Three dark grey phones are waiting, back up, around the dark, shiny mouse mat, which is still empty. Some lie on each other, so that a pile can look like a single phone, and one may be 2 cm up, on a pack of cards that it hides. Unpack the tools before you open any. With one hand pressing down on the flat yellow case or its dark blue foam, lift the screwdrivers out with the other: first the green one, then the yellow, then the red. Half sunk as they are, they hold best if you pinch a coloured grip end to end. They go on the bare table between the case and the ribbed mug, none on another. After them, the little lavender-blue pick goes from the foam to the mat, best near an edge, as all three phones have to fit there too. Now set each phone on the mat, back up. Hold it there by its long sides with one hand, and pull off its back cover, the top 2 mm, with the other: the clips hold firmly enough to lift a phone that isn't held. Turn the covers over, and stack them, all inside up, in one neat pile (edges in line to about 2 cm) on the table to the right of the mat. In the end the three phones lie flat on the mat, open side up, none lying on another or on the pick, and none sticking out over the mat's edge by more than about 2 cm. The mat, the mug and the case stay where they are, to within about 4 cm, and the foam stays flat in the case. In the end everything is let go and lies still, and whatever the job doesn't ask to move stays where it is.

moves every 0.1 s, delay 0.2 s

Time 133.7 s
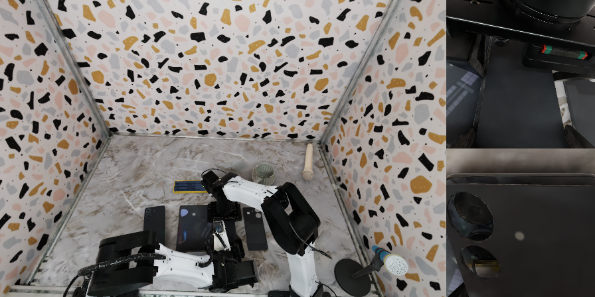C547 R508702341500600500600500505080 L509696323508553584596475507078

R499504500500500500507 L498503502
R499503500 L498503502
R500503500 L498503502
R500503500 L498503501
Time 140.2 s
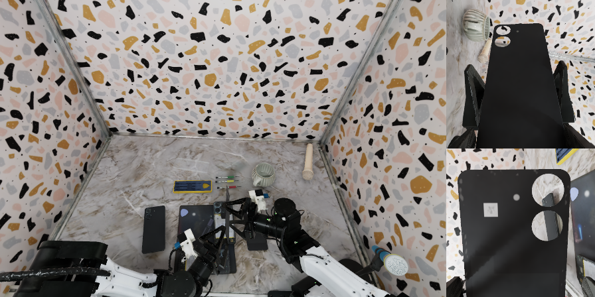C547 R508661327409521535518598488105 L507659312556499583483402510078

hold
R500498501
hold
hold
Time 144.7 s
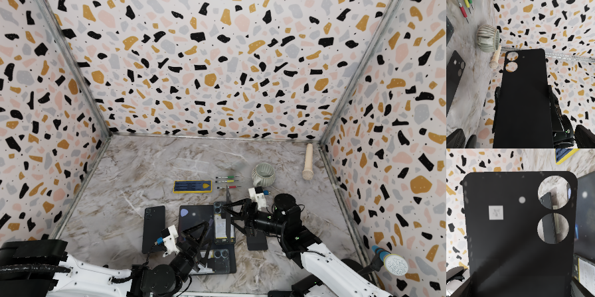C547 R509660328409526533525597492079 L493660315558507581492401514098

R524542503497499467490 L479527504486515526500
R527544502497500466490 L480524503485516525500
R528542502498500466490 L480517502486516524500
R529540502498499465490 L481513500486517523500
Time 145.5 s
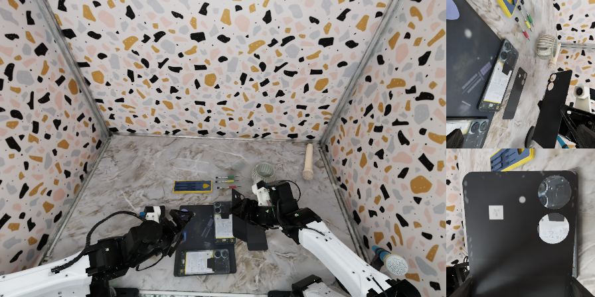C547 R520673333433567533570572498079 L475670323557554562540416536100

R531534500499499465490 L480505499489519520500
R532532501499499465490 L479506500489519520500
R533531502499499465490 L478505501489519519500
R534530501499499464490 L478504502490518519500
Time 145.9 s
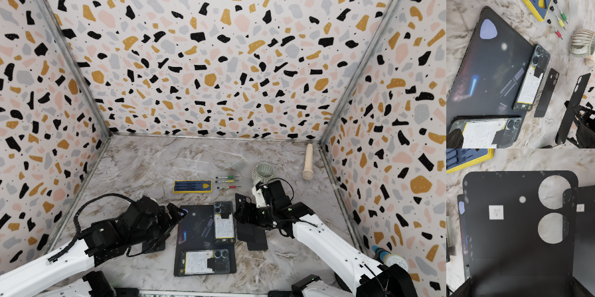C547 R526682334453582533587549501079 L467674326549574546562433541100

R534529501499499465490 L477503503490518519500
R534528501499499465490 L476503504491518519500
R530528501499500472490 L474503505491517519500
R525529500499501477490 L473504505490516520500
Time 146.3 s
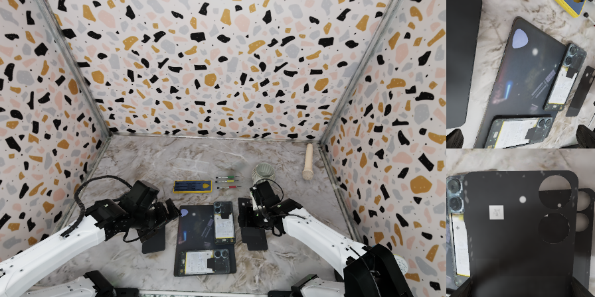C547 R531690336476592532597524504079 L459677328537588529580454539100

R520527499500501484490 L472504505490516520500
R516529496499501488490 L470505507491515521500
R515526493498501490490 L468505507491514521500
R512520494498501491490 L470505506492513520500
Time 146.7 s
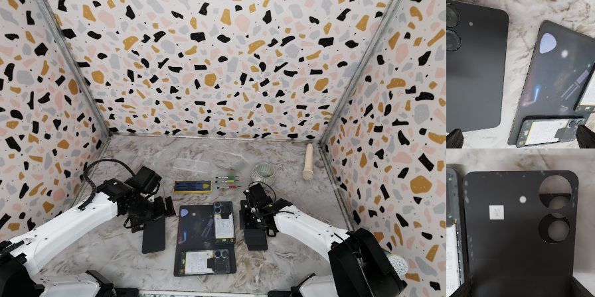C547 R535697337490594533600509505079 L452679331522597513592474530100

R511514495498501492490 L476502505494510516500
R511511494498501492490 L482504502497507512500
R513511492497501492490 L487505502498504508500
R514511490496501492490 L489506503499502506500
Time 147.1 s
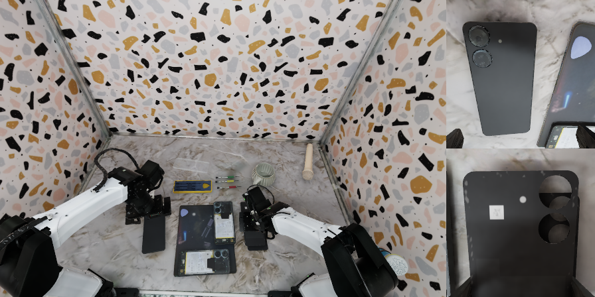C547 R535700338491593535600508505079 L445682333507600504598493520100

R514511489495501492490 L491508503499501505500
R514511489495501492490 L492507502499500504500
R513510489495501492490 L494508502500500503500
R511508490496500494490 L494509502
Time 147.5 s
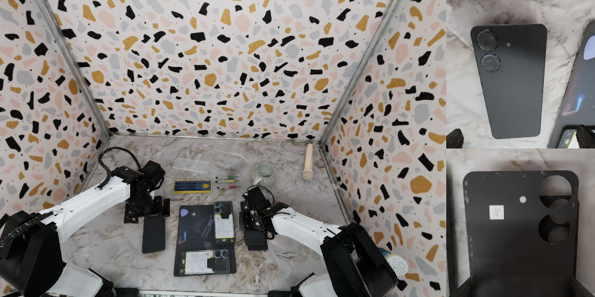C547 R535701338492593535600507504079 L443684334502600502599497517100

R507504493497500496490 L495510502
R504502496 L495508502
L496505502
L496503503
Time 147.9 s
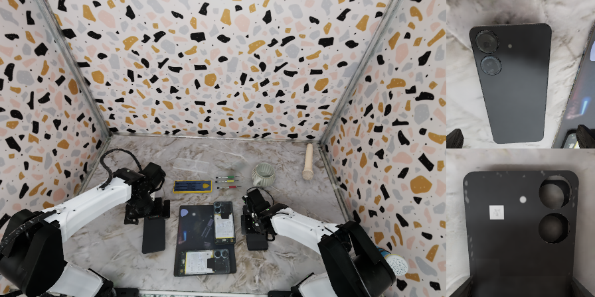C547 R538703336498595532600501504079 L443686334502600502599498516100

L496502502
R498499501 L495502502
R498499501 L495502501
R498499501 L496502501
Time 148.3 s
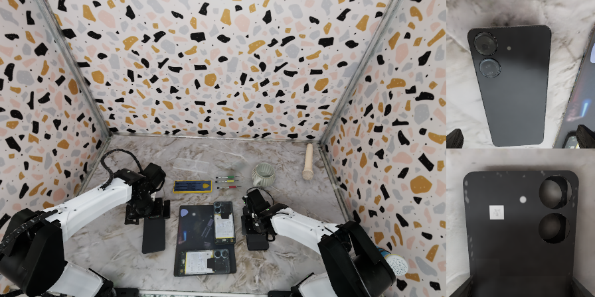C547 R539703335498595531600501504079 L443687334502600502599498516100

R498499501 L497501500
R499499501
R499499501
R499499501
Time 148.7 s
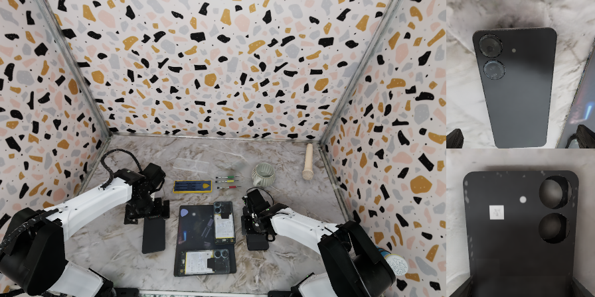C547 R538703335498595531600500504079 L442687334500600502599499516100

R499499501
R499499501
hold
R499499501501500500523 L500505499
R499499501500500500523 L501510498
R499495501500500500516 L501519498
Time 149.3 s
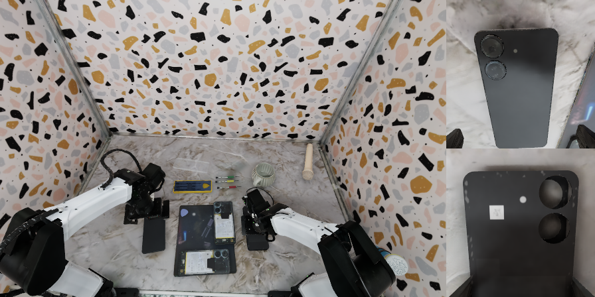C547 R538703335498595531600500504082 L442687334500600502599500517100

R499491501 L502525499
R500480501498500500500 L503526501
R500471501495500500500 L505522503
R500474500496500501500 L506512506503499499500
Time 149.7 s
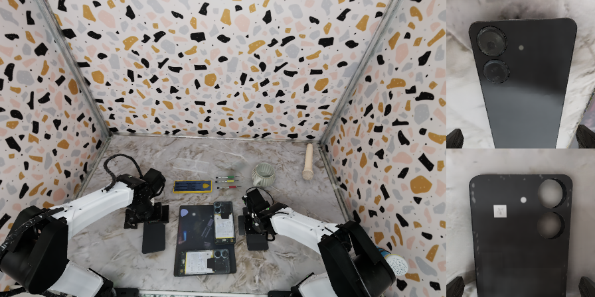C547 R538702335499595530600500504101 L440694332499600500599501517100

R501476497492500500500 L506506507503499499500
R505481491489500499500 L505503506
R505481492487500499500 L504504503
R505485492487499499500 L503504501
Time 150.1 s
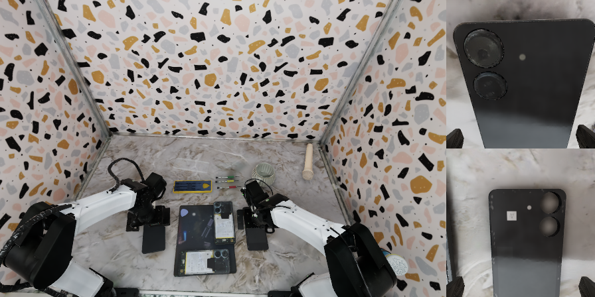C547 R537694337498596528600501505101 L441698333499600501599501517100

R505491490487499499500 L502503500
R505496489490499499500 L503502500
R504495490491499499500 L503501501
R504494492492500499500 L503501501
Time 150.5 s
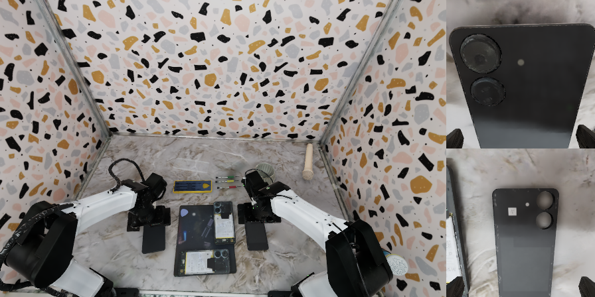C547 R537689337499598519600500504101 L441699333499600502598500517100

R503491495492500500500 L502501500
R503491496492500500500 L502500500
R503493495493500500500 L502500500
R503497494494500500500
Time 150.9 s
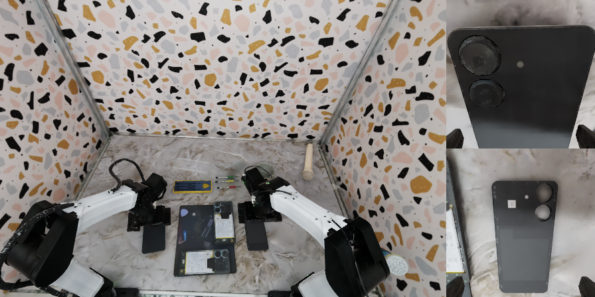C547 R537686336499599514600500505101 L441699333499600502598500518100

R503499493495500500500
R503500495496500500500
R503500496497500500500
R502499498
